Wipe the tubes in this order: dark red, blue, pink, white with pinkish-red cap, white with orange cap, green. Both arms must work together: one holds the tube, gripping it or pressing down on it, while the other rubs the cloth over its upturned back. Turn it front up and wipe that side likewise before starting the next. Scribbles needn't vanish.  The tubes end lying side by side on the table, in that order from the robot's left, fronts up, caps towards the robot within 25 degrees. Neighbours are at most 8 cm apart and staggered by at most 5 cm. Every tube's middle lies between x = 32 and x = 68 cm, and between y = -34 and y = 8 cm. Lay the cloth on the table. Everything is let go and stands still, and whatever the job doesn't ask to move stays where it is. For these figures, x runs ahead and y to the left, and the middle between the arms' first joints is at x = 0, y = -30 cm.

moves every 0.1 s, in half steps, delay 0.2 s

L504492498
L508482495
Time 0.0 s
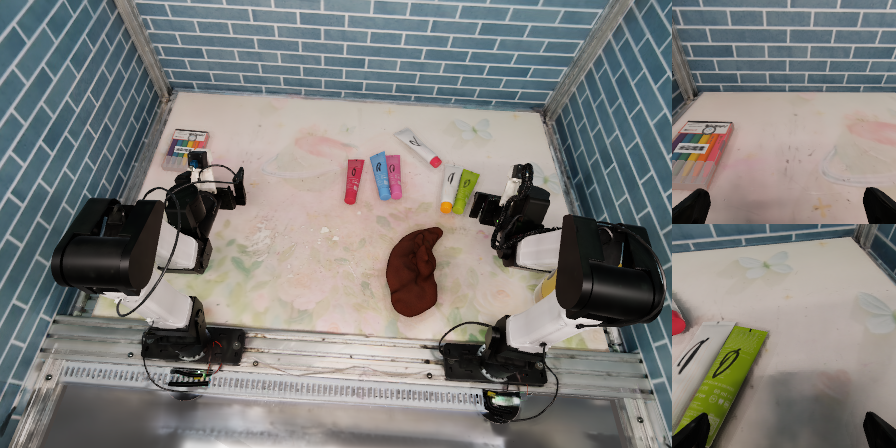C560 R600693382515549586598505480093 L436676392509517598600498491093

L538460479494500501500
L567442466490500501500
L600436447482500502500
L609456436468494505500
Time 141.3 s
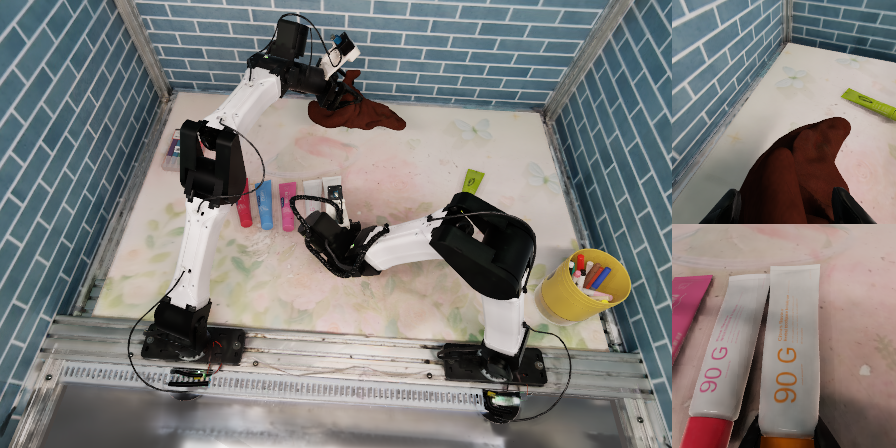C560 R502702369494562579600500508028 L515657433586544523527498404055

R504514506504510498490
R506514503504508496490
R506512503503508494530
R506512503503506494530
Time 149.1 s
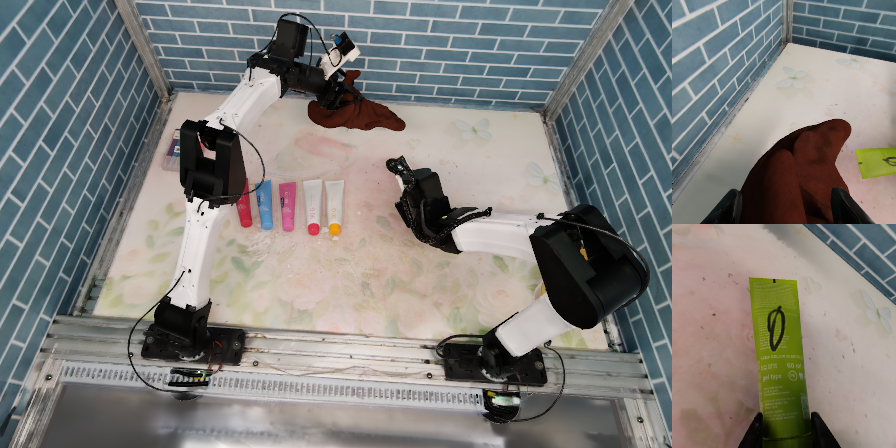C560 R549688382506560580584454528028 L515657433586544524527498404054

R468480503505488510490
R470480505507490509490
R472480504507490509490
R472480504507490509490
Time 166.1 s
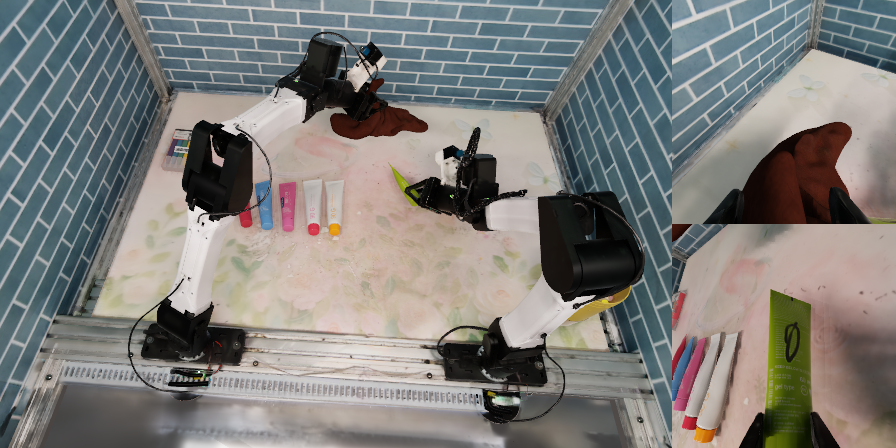C560 R546694385435551556564576505027 L528659430579544542547499412051

R470508474451508611490 L498504500
R476508472459504584490 L500504500
R481508469465500561490 L500504500
R485506471473496538519 L498504500
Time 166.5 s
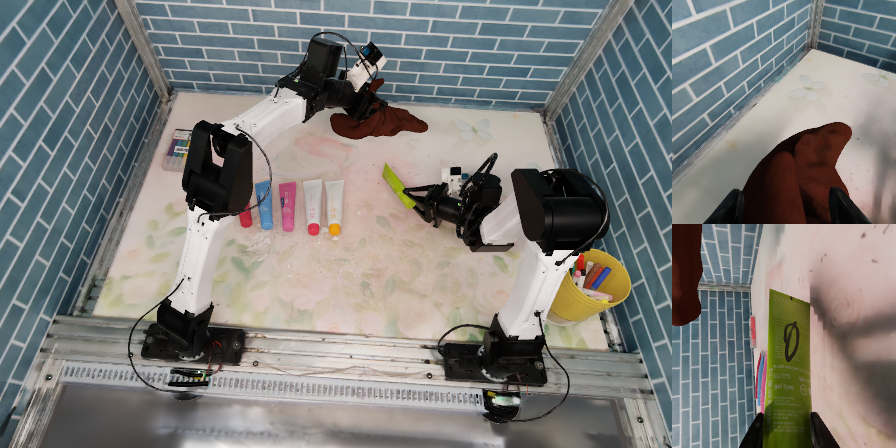C560 R543696386420520557516598488027 L528659430579544542547499412051

R488508473480494522519 L500504500
R490508475485494513515 L500504500
R490512475489494507500 L500504500
R492518475492494497500
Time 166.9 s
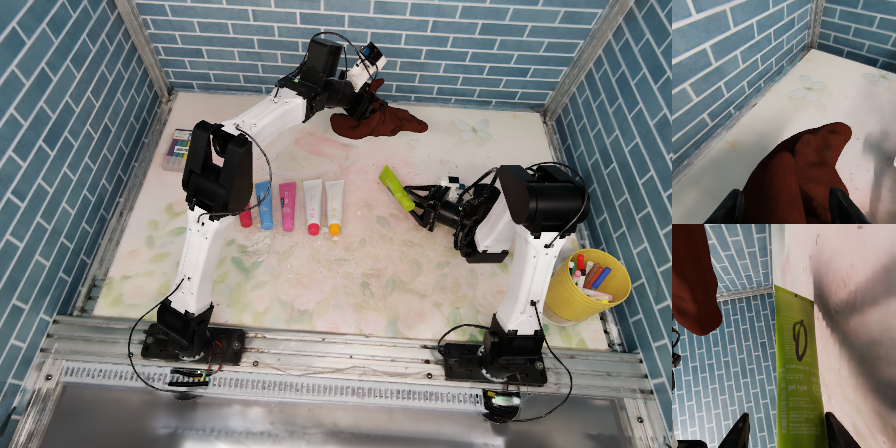C560 R542694385418512556501598481045 L528659430579544542547499412051

R492522475495492488500 L500504500
R494524478511490459500 L498504500
R494518482526486434500
R492518481542484402500 L500504500
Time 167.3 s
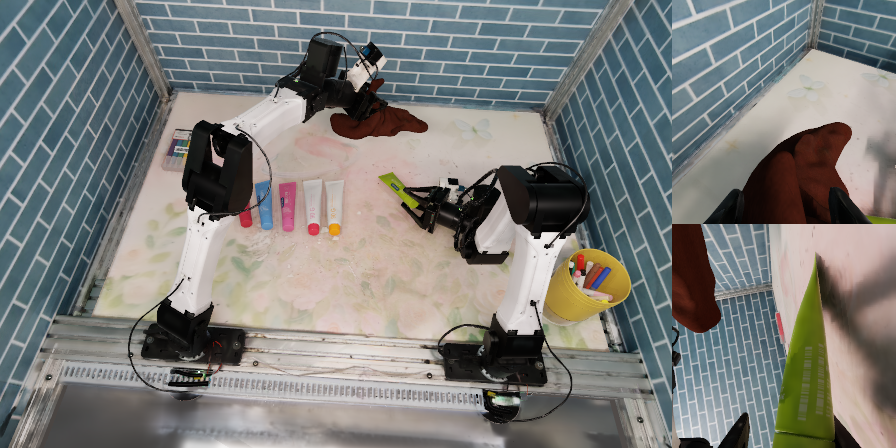C560 R542696383418516555506598480045 L528659430579544542547499412051

R490536475548486381500
R493558468545492366500
R503572466542500356500
R515574467540508352524
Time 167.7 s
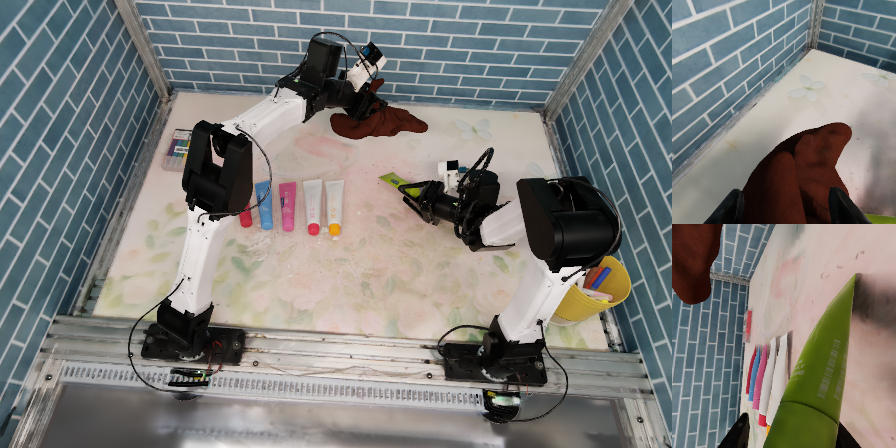C560 R539691383427536558550586509045 L528659430579544542547499412051

R527572468540514352524
R542564472531518369513
R551550482526522385500
R555534489517520420500
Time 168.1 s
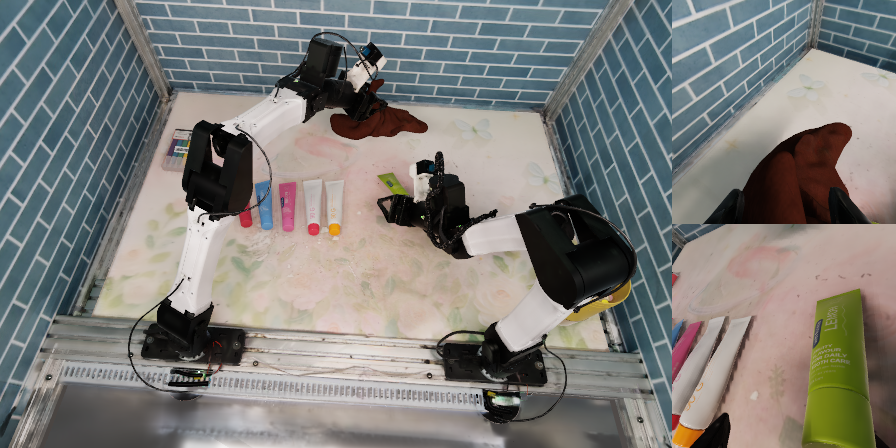C560 R534697378458558570590535525069 L528659430579545542547499412051

R549526492508516447500
R543526492499512468500
R531528487494506476500
R525530484492504483500
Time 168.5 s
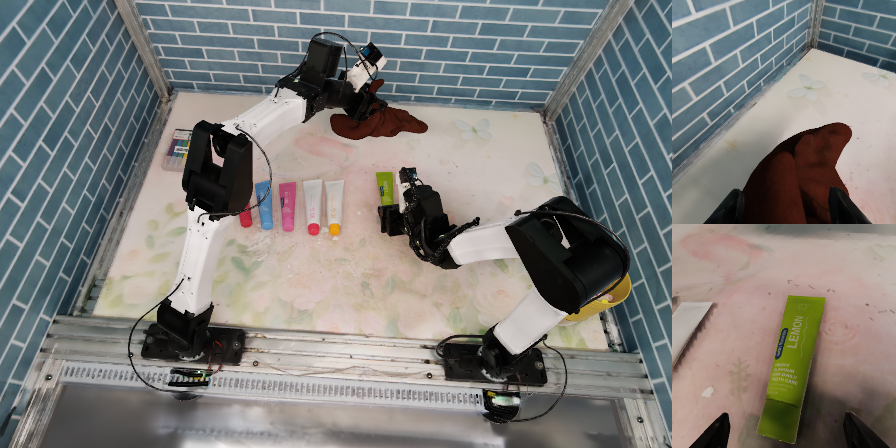C560 R538697379479558578598507521069 L528659430579545542547499412051

R521530482491502485500
R515528485491502489500
R511524485491500493500
R505516490494500495500
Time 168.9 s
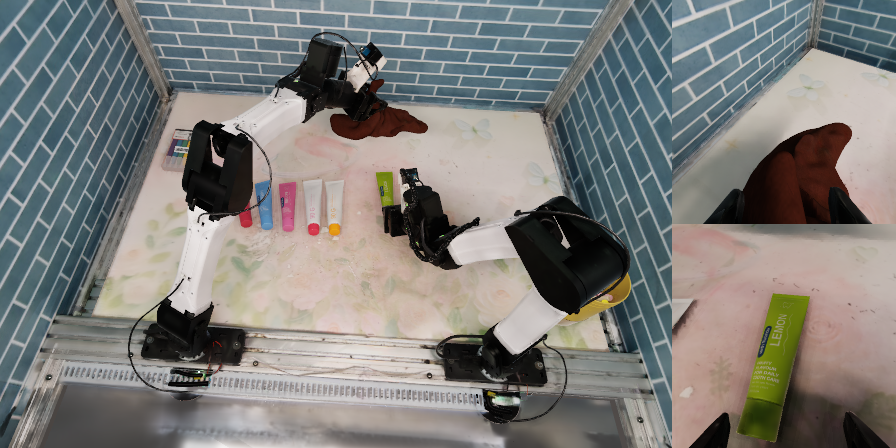C560 R541699378484560578598502519069 L528659430579545542547499412051

R501510492
R501510492
R501510492
R503510494
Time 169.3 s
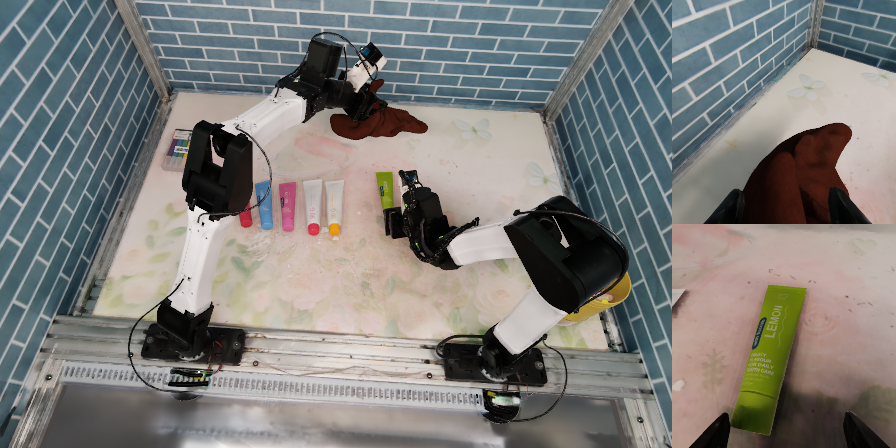C560 R541699378485561578598501519069 L528659430579545542547499412051

R504508496
R502504498
hold
hold
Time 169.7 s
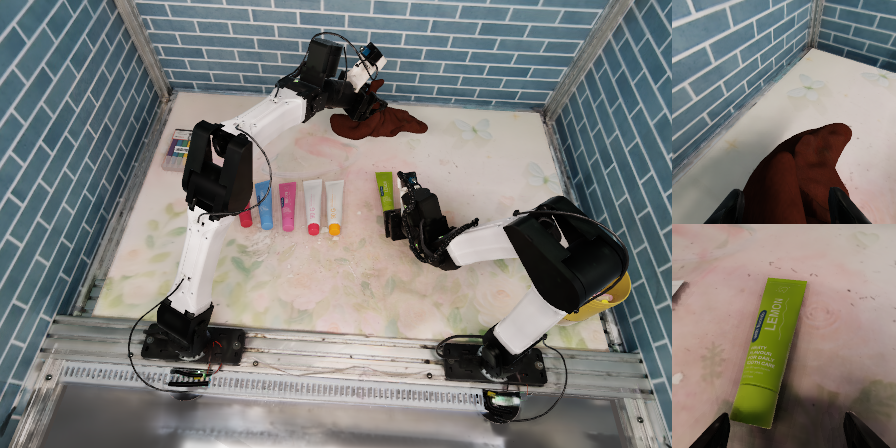C560 R541700377485563577598500519069 L528659430579545542547499412051

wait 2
R500490502
R500478502
R500462502
R498444504
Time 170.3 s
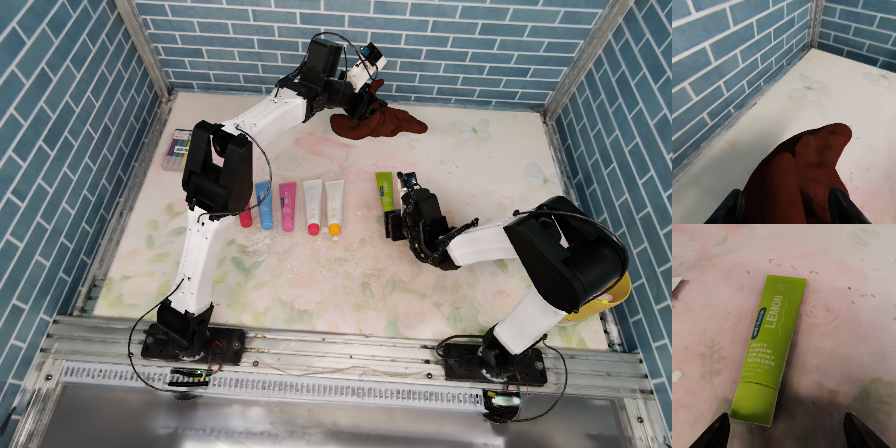C560 R542701376486564576598499519069 L528659430579545542547499412051

R489434515509500507500
R482432526513502509500
R469460539513512509500
R460480550513522509500
